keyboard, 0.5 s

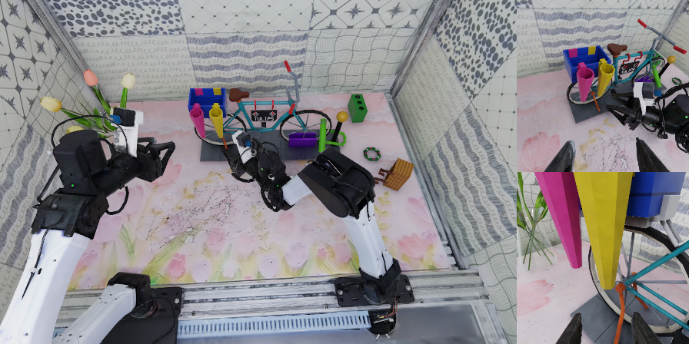R -93 740 536, -70 3 71, 71 1 70, 38. L -225 538 394, 43 39 81, 90 -16 -40, 49. Camera 858, -1 86 51, 100 1 0

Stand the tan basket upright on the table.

R> d7 s8
